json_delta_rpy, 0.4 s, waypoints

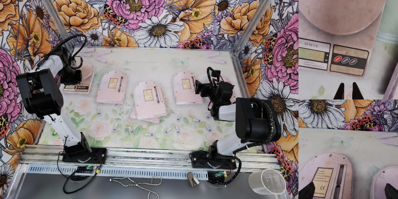R 388 -289 115, 94 19 -30, 18 -98 -5, 93. L 369 411 88, 21 1 -98, 18 -98 3, 12. Camera -167 -12 842, 51 2 -86, 4 -100 0

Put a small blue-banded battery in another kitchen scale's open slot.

{"right": {"position": {"x": 0.1, "y": 0.1, "z": 0.2}}, "left": {"position": {"x": -48.3, "y": -42.0, "z": 10.0}, "rotation": {"roll": 0.7, "pitch": 0.9, "yaw": 2.9}, "grip": 0.20}}
